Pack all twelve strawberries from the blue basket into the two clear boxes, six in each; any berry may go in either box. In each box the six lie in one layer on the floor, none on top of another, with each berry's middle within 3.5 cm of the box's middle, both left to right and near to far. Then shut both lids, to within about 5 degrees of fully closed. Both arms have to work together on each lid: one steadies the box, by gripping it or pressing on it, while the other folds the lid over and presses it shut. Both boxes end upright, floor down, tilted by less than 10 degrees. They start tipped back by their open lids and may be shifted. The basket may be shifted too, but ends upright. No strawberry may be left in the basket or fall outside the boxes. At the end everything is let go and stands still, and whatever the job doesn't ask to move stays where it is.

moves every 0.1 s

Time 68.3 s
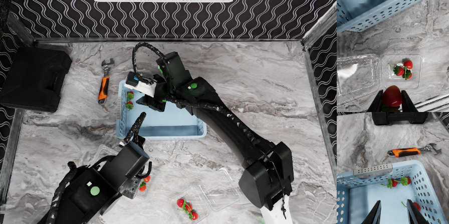C571 R476667320427567514518499598038 L473667258508598520591501459025

R492494504500496504500 L518490509507500496500
R493494502500496503500 L516489510507499496500
R494493500500497503500 L514489512508499496500
R495493499500497503500 L513488513508499496500
R495493499500498503500 L513488513508499496500
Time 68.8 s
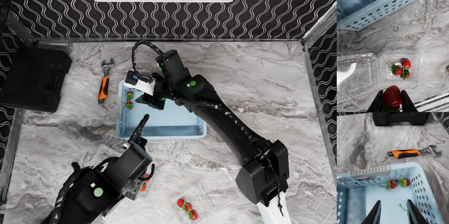C571 R475667321426566513516499599038 L474667257508598519591501459025

R495493499500498503500 L513488513508500496500
R495493499500498503500 L513488513508500496500
R496494500500498503500 L512488513507500496500
R497496500 L510489512506499496500
R498499500 L507492508505499497500
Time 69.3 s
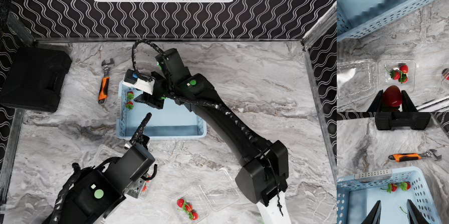C571 R474665320424564511514499599038 L476665260510596525591501460025

L504496504
hold
hold
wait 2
R495512501 L498513499
R490524502 L497526498
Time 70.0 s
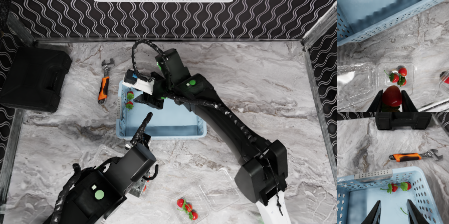C571 R474665320424564511514500599038 L477664261511596527592501460025

R485536502 L496539497
R483543503 L495545496
R486531501 L498531500
R484528499 L500529502
R484524499 L501527503
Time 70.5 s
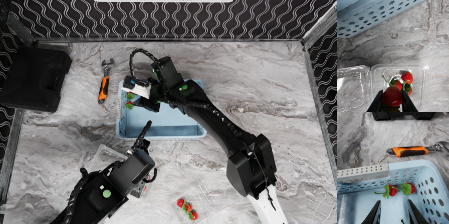C571 R470678322424564510513501599038 L476677260511596527592501460025

R484525501 L499531500
R487521500 L498525499
R488516501 L499521499
R488508503503503501500 L499518500
R487504504503502501500 L497520498
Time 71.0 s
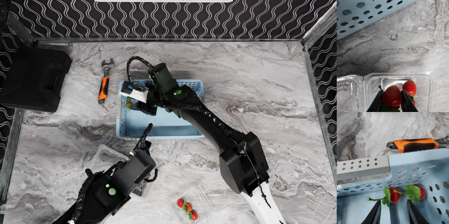C571 R468687322424565509513502599038 L477684261512595528592500460025

R488505503503502501500 L495520497
R489508502 L496518496
R490509501 L496517496
R490509501 L496517496
R490507501 L495516496
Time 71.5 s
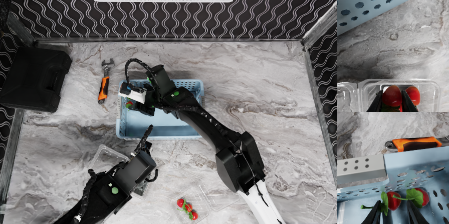C571 R466690322424564509514502599038 L477688261512595528592500460025

R491503501 L494514496497501502500
R492500501 L494511495497501502500
R493498502503502500495 L494510495497501502514
R493498501503502500495 L495509494497501502507
R493498501502501500492 L495509494
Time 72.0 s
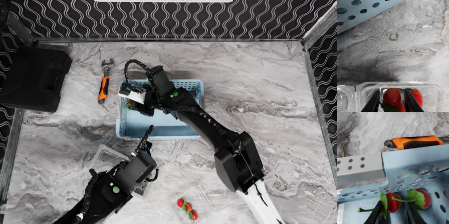C571 R466691322424564510514501599033 L477689261512595528592500460034

R493499500502501500492 L494509494497501502500
R494499500502501500492 L495508494
R497501500501501500492 L496505496
R499501500500501500492 L498502498
R501502501500501500492
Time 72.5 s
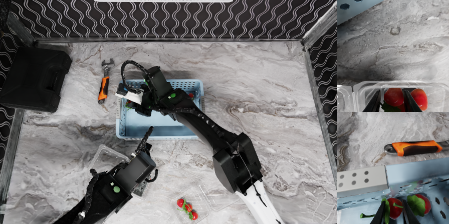C571 R464690322424564512515499599023 L476691260511596526591501459032

R501502500500500500495
R501502499499500500495
R502502498499500500506
R502502499
R502502499
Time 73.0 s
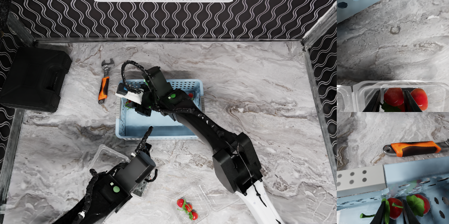C571 R463690323424563513515499599023 L476691260511596526591500459032

R502501498
R502502498
R506492497
R511483497
R517470495
R520457495
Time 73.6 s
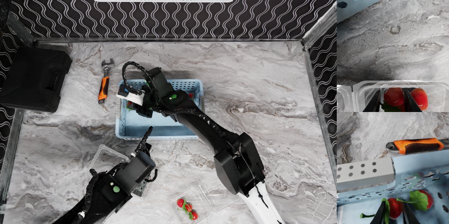C571 R465690321425565511515501599023 L476691260511596526591500459032

R520450497
R520439501503497500500
R520435500505495499500
R521435498505494498500
R516443497505494499500
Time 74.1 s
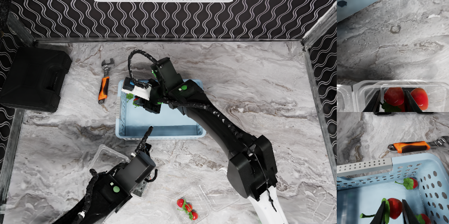C571 R472678320427568510515501599023 L476691259511596525591501459032

R519441492505493498500 L500489500
R524440487505491496500 L500479500
R527446480505491495500 L501464501501500499506
R528451477506491496500 L504452504502500498506
R526460476506492497500 L504451504
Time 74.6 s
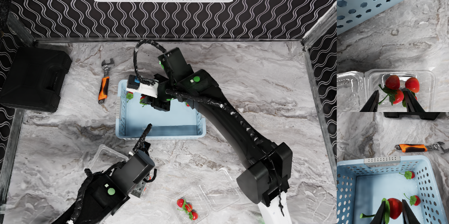C571 R480664315431572506506497600023 L476682260512596526591500459037

R524473475505493497500 L500453502501501498500
R523482476504494496500 L496455500501502498500
R522486477504494496500 L495455500502504498500
R524484475506494496500 L491461510503505497500
R527482471507494496500 L485468520503506496500
